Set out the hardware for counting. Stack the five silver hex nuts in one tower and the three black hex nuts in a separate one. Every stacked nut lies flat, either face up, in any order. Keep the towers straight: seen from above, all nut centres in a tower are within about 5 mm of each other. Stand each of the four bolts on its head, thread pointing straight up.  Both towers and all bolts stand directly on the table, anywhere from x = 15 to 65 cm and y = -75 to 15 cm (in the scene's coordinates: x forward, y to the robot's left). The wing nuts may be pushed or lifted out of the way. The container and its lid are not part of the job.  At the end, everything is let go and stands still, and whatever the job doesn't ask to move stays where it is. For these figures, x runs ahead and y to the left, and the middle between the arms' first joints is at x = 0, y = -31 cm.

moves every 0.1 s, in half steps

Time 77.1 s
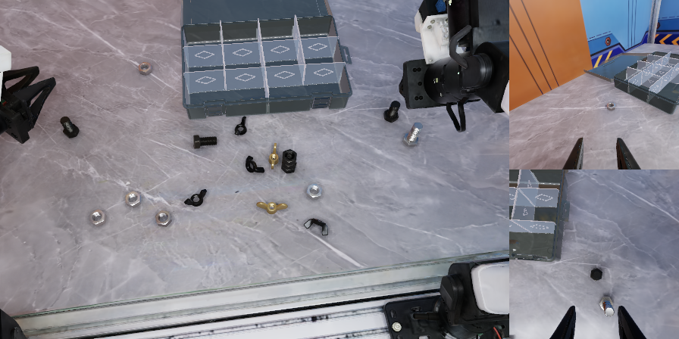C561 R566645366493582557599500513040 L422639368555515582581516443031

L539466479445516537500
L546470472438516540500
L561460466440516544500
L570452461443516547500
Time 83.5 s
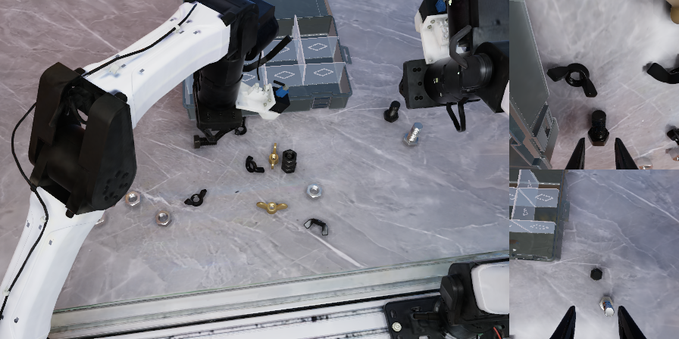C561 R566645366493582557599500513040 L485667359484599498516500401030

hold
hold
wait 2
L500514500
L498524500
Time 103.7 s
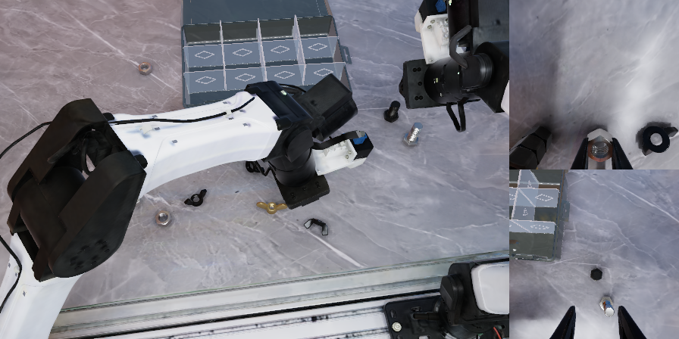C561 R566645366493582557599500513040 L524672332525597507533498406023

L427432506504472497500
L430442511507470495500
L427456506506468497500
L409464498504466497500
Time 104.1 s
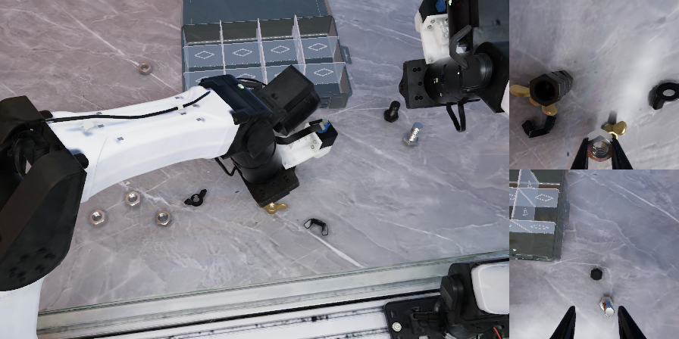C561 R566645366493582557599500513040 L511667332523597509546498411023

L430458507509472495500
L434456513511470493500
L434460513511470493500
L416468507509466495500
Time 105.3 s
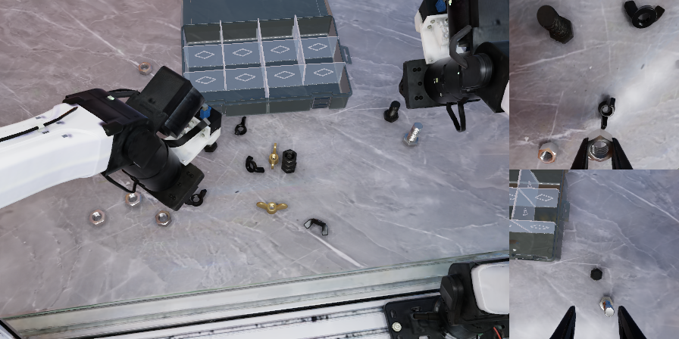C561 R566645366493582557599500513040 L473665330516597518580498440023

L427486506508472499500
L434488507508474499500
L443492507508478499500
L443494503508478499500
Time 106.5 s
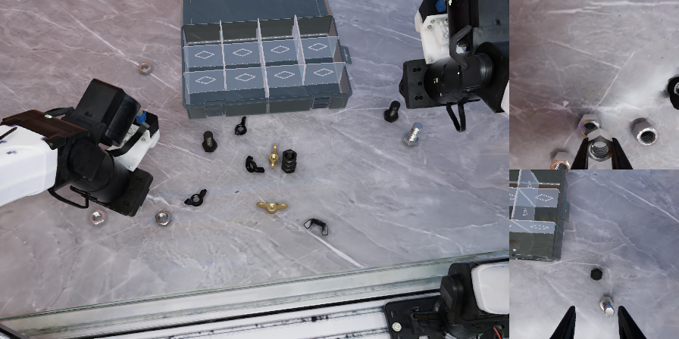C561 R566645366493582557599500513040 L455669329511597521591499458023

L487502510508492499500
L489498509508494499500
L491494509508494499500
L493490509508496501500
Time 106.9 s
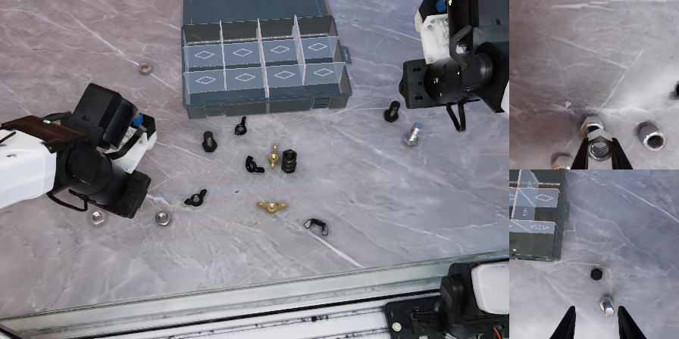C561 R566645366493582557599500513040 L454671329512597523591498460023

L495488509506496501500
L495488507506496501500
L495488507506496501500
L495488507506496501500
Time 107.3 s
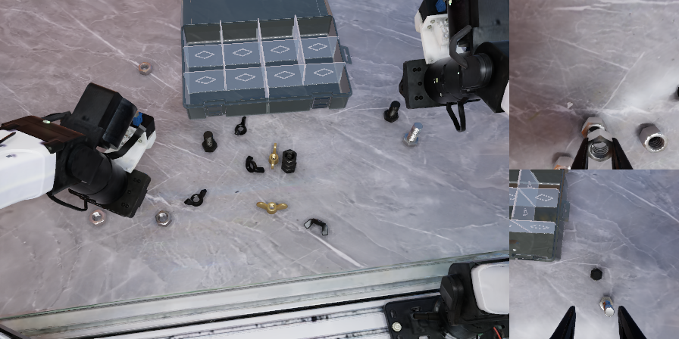C561 R566645366493582557599500513040 L454671329511597523592499460023

L495490505
L497492504
L498496502
hold
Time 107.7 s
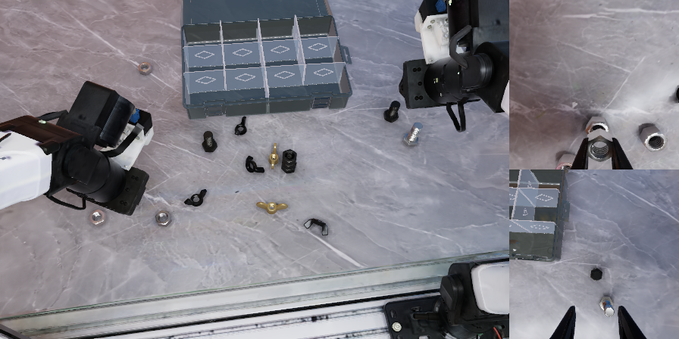C561 R566645366493582557599500513040 L453669330511596526592500461023

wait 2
L500506500
L500510502
L500514502
L500516502
L500516500
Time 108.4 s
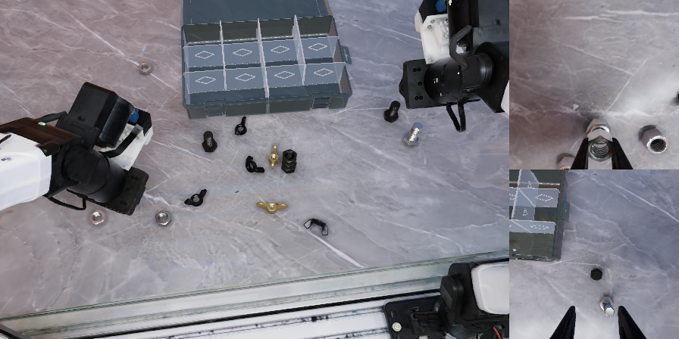C561 R566645366493582557599500513040 L453670331511596527592500462023

L500514500
L500512498
L500512498
L500512498
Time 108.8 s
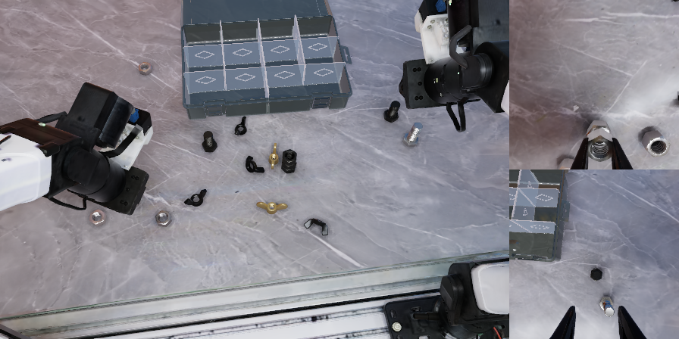C561 R566645366493582557599500513040 L453670331511595528592500462023

L498512498
L500510498
L500506498
hold
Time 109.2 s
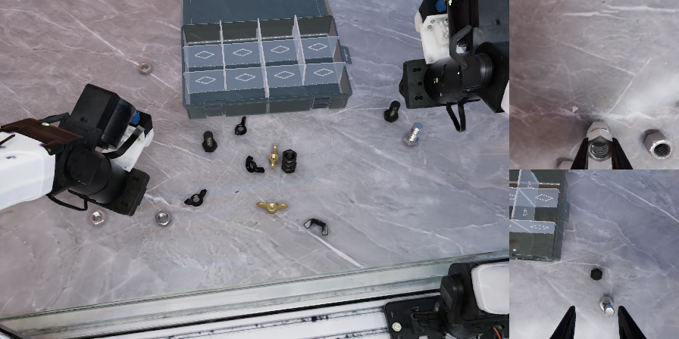C561 R566645366493582557599500513040 L453671331511596526592500462023

hold
hold
L500502498500500500517
L500502498500500500517
L500502498500500500511
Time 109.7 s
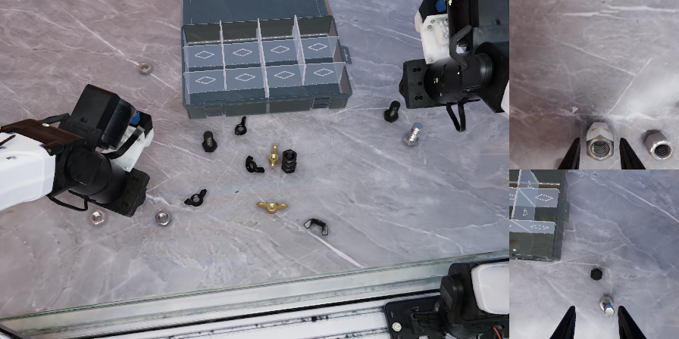C561 R566645366493582557599500513040 L453671331511596526592500462039

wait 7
L499468506500502498500
L498436512502504498500
L499432540504510497500
L501436571509516495500
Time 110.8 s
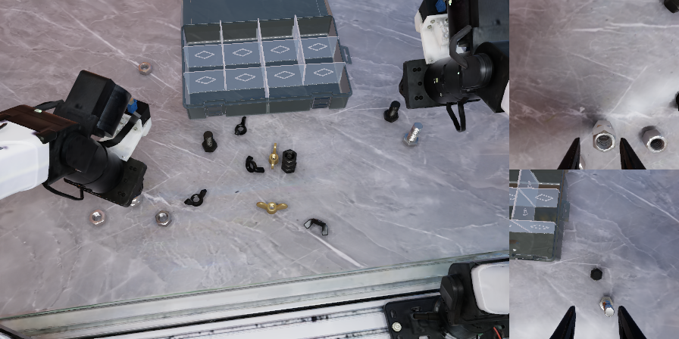C561 R566645366493582557599500513040 L453665335511595528592501461039

L497456582509520495500
L500480559503518496500
L502488559501522496500
L505484569505524493500
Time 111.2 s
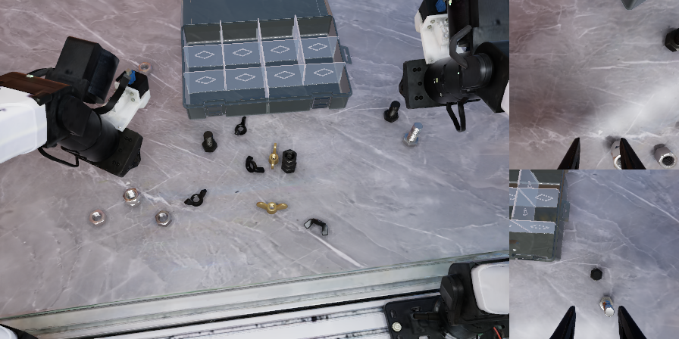C561 R566645366493582557599500513040 L452663344513595529590501456039

L504480589509526491500
L505484571507522493500
L508484576509522493500
L511484582511524491500
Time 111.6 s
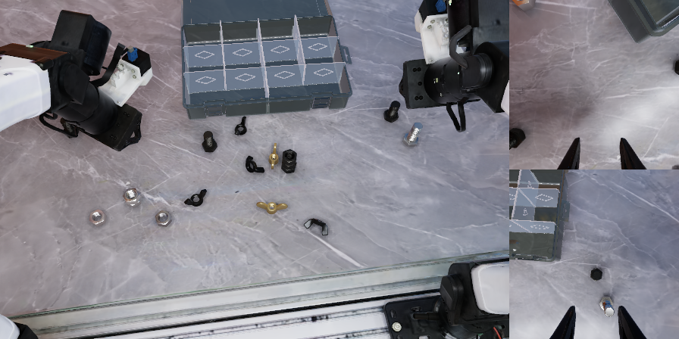C561 R566645366493582557599500513040 L451663357518594529585500448039

L509484596511524489500
L506486577511522491500
L508486578511522491500
L508486580511524491500
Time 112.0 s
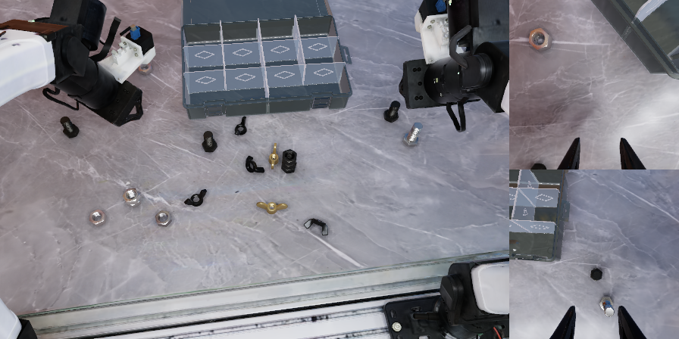C561 R566645366493582557599500513040 L450663370523592532581500441039

L508486594511526489500
L505490571507522491500
L505494565505522491500
L508496564505522491500
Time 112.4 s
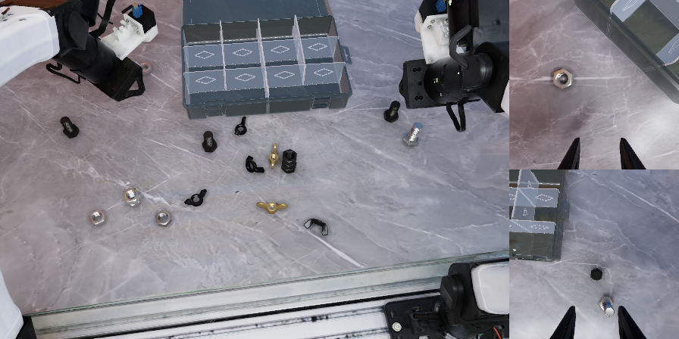C561 R566645366493582557599500513040 L450664381527590533577501436039

L509494572507522491500
L506496563505520491500
L505494537503516492500
L506494527503516492500
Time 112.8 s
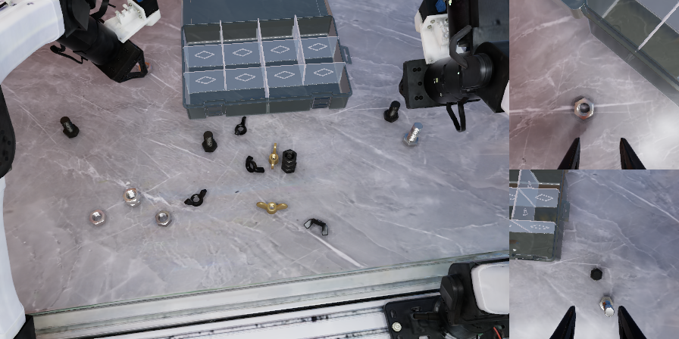C561 R566645366493582557599500513040 L450665393531588534571502430039

L509496523501514494500
L508498529503514492500
L506500527501512492500
L504500519501510494500
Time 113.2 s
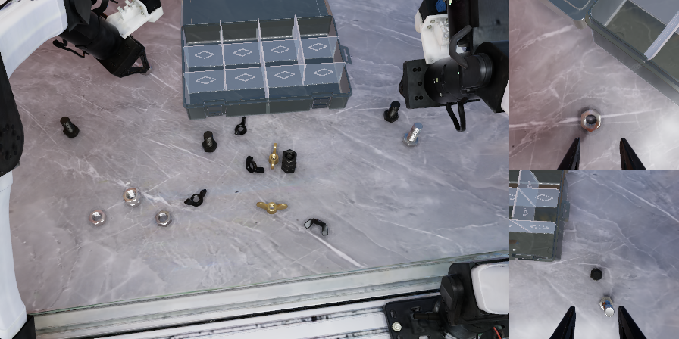C561 R566645366493582557599500513040 L450666397533588534568502427039

L504496517501508494500
L506494517501508494500
L506494519503510492500
L504494517501508492500
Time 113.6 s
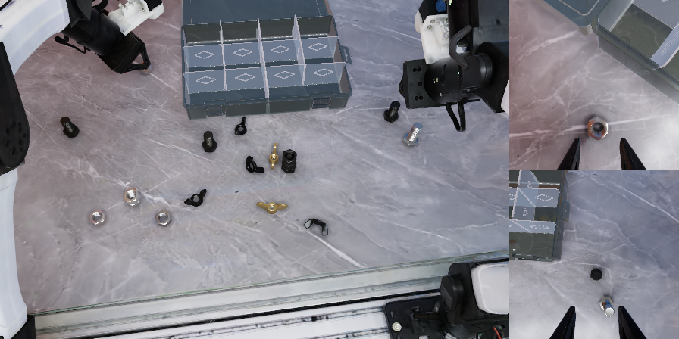C561 R566645366493582557599500513040 L450667400535587534567503426039

L505494509501508494500
L505492505501506494500
L508490503501506494500
L508490503501504494500
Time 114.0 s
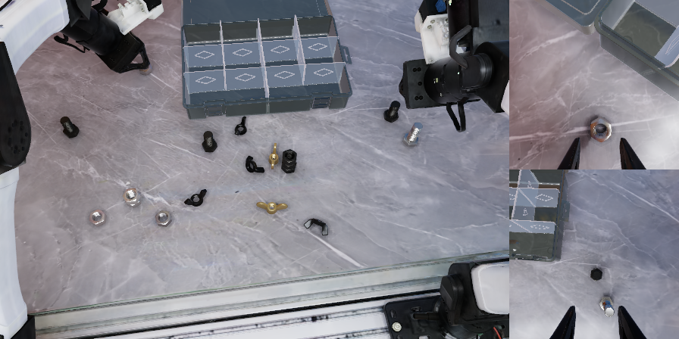C561 R566645366493582557599500513040 L450668400535587534566503425039

L508490503501504494500
L506492503501504494500
L502496500
hold
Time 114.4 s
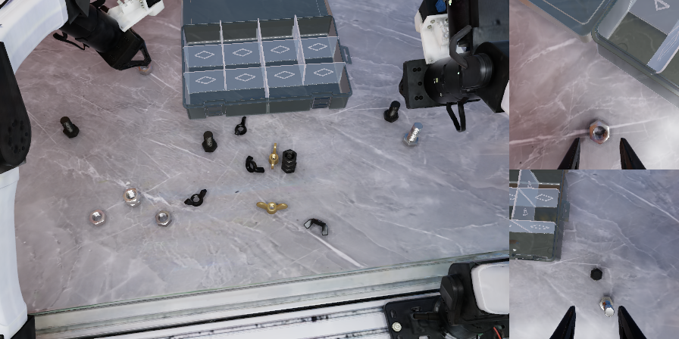C561 R566645366493582557599500513040 L451666401538586534565501424039

hold
hold
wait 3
L500512500500498500500
L500522500500496500500
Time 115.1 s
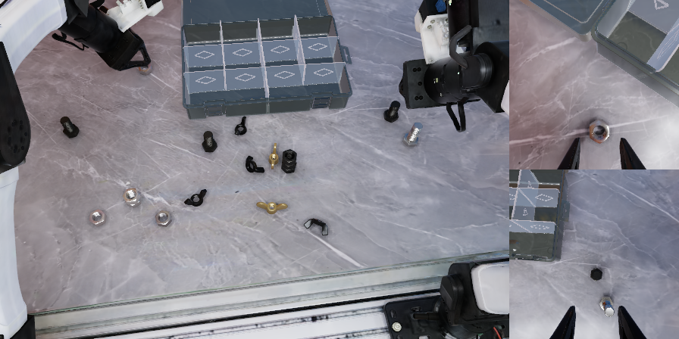C561 R566645366493582557599500513040 L450666400538586533565501424039

L500530500498494500500
L500528500498494500500
L500526502500494500500
L501524504500492500500
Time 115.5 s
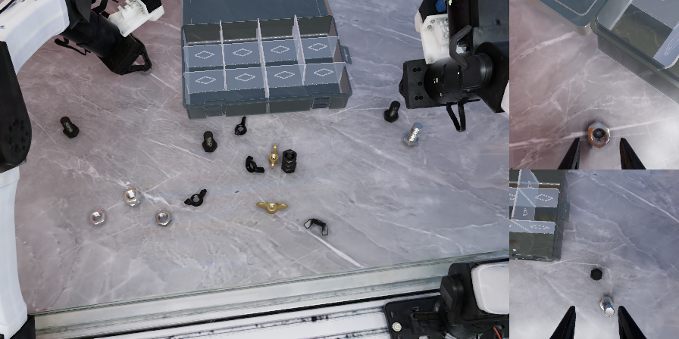C561 R566645366493582557599500513040 L450669400538586533565500424039

L502528502500492500500
L499526504500492500500
L500530502500492500500
L500524502500492500500
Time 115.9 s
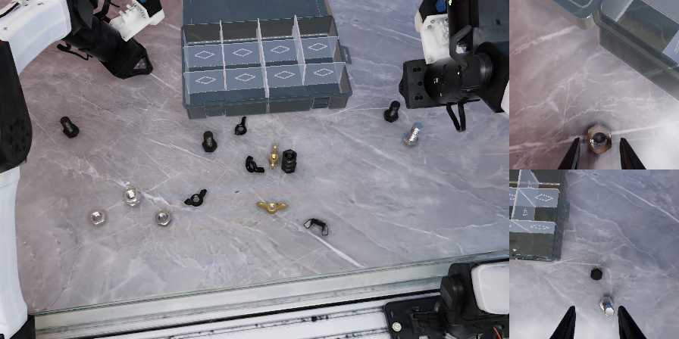C561 R566645366493582557599500513040 L450672400538586533566500425039

L500518502500494500500
L502512502
L502510502
L500510502
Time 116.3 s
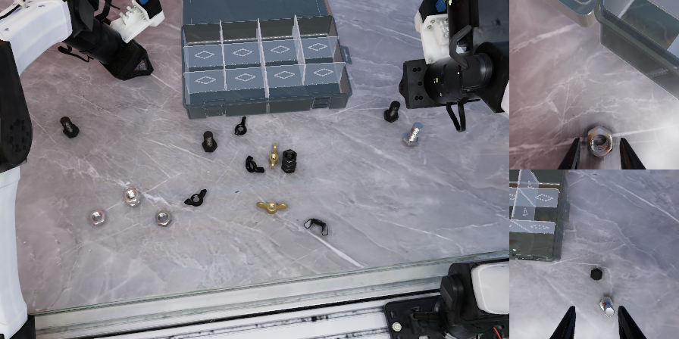C561 R566645366493582557599500513040 L450673401538586534567499426039

L500510500
L500510500
L500508500
hold
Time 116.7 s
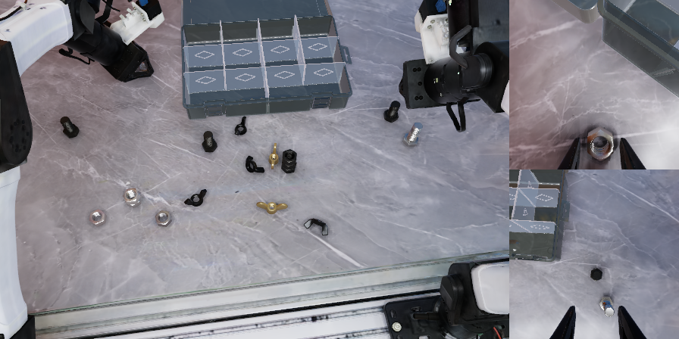C561 R566645366493582557599500513040 L450674401538586534568499427039

hold
hold
hold
hold
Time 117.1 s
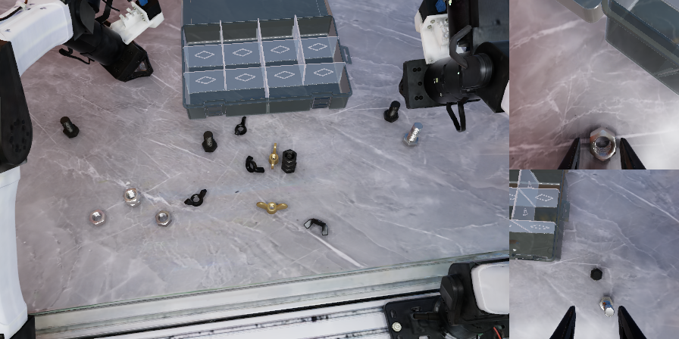C561 R566645366493582557599500513040 L450674401537586535569500427039

hold
L500500498500500500495
L500500498500500500495
L500500500500500500492
L500496502502500500492
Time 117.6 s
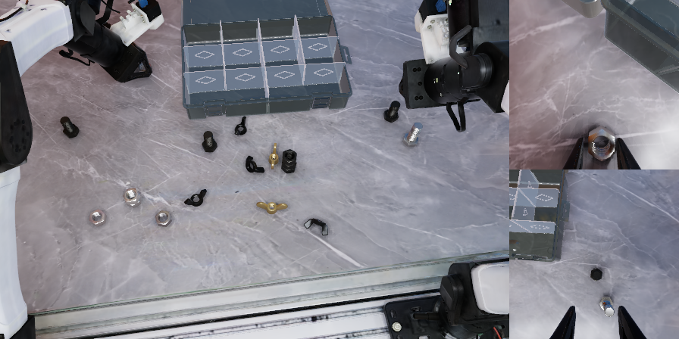C561 R566645366493582557599500513040 L450675400537586534569499427033

L500494502502500500492
L500494502502500500492
L500496502502500500492
L500496500500500500492
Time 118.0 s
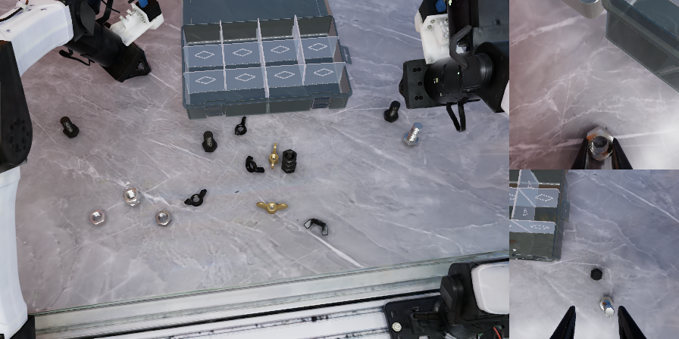C561 R566645366493582557599500513040 L450675401537586535569500427023

L500496500500500500492
L500496500500500500495
L500496500500500500506
L501468494
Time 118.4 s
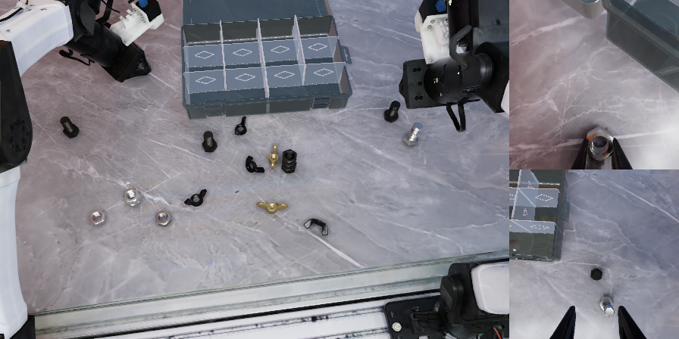C561 R566645366493582557599500513040 L450675401537586535569500427023

L502440488500498500500
L503426464500492500500
L502414440502488500500
L506406426504486499500
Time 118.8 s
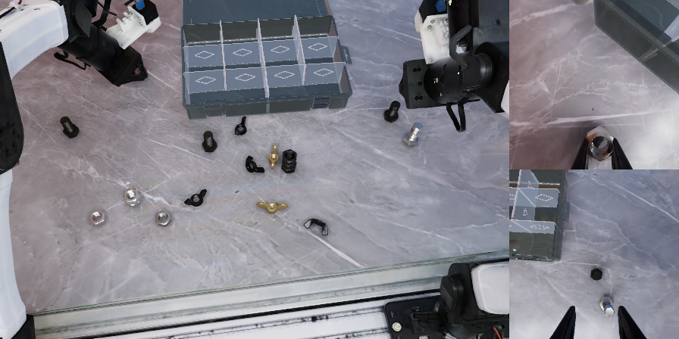C561 R566645366493582557599500513040 L449671393535588532571497430023

L509408429508486499500
L509420435512484498500
L507436432510484499500
L505446430508484499500
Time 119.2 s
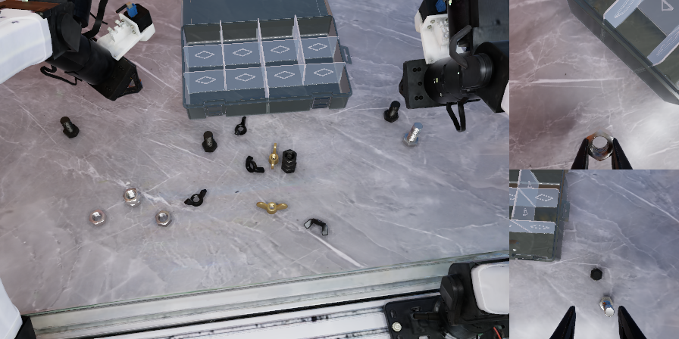C561 R566645366493582557599500513040 L450662379533588534576497435023

L505444434510484499500
L505446432510482499500
L505450428510482499500
L505454428510482497500
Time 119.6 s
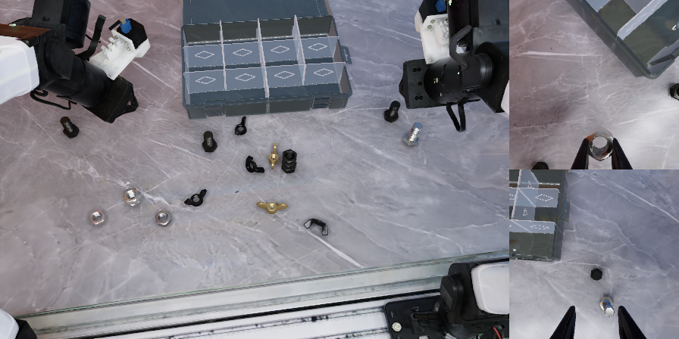C561 R566645366493582557599500513040 L451658367530588537580498440023

L504460428510482497500
L502466426510482499500
L504472426508482499500
L504476426508482499500
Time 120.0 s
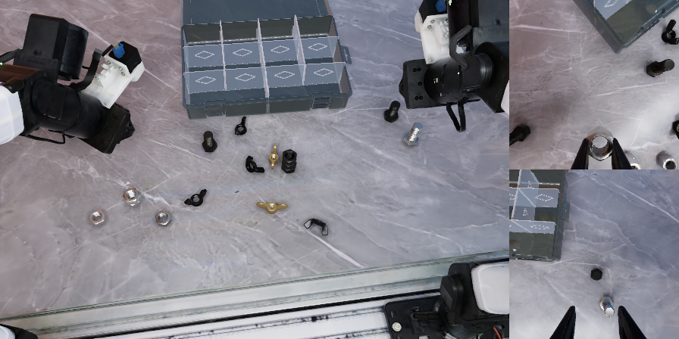C561 R566645366493582557599500513040 L452655351527588540584499446023

L502486428508480499500
L502498426506480499500
L501504430506480499500
L500500458506484499500
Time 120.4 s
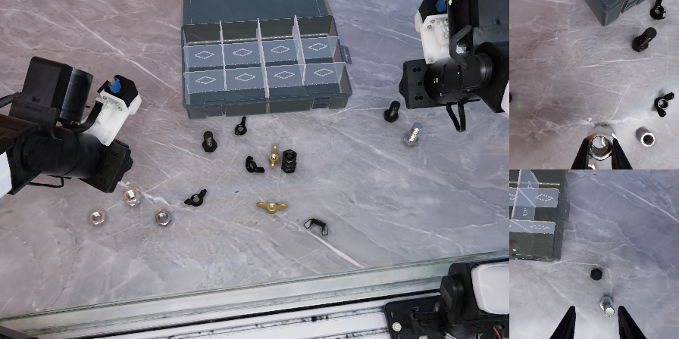C561 R566645366493582557599500513040 L453656337524588542588499452023

L497508473508484499500
L498518486508486499500
L498528482506486499500
L500520488506488499500
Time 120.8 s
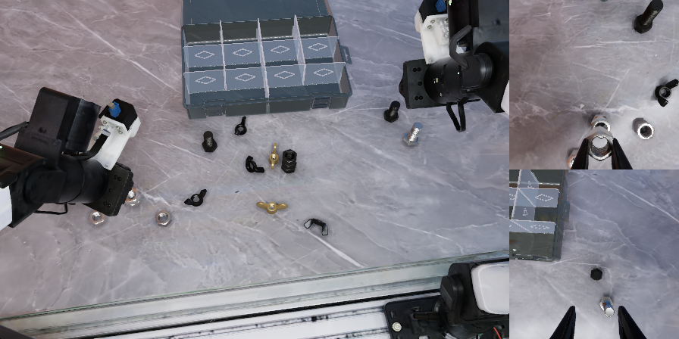C561 R566645366493582557599500513040 L453661331521588542590499457023

L502508498510490497500
L503502506510492497500
L503502508510494497500
L503504510510494497500
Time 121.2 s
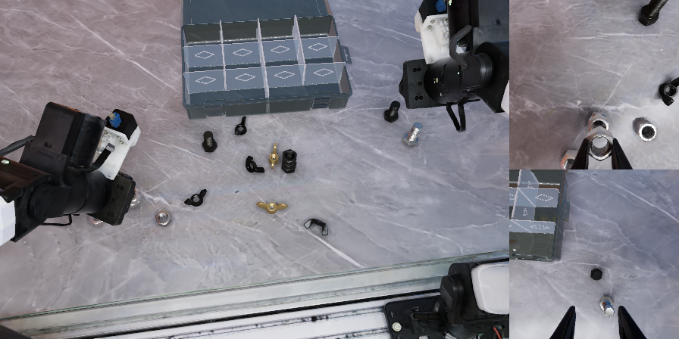C561 R566645366493582557599500513040 L453664329520588543591499460023

L501506510508496499500
L501506508508496499500
L503506510508498499500
L503504508506498499500
